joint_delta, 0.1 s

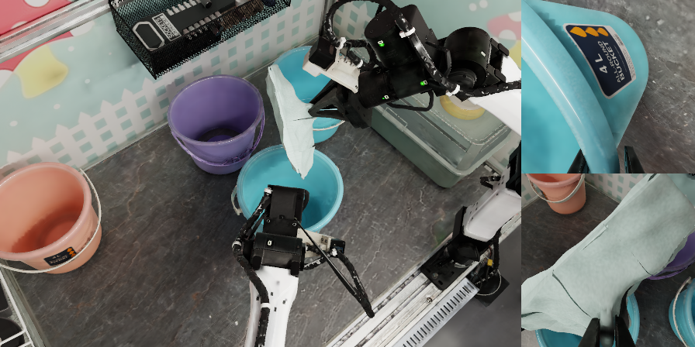R joints 31 89 118 -69 -8 -6, 322 -87 392, 59 50 -64, 65 -76 0, 9. L joints -48 82 71 -48 0 91, 247 43 170, 36 -37 -86, -58 64 -51, 19. Camera 7 286 962, 41 -32 -86, -62 -79 0

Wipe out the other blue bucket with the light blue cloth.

R500500500500500500491 L500500500500500500486
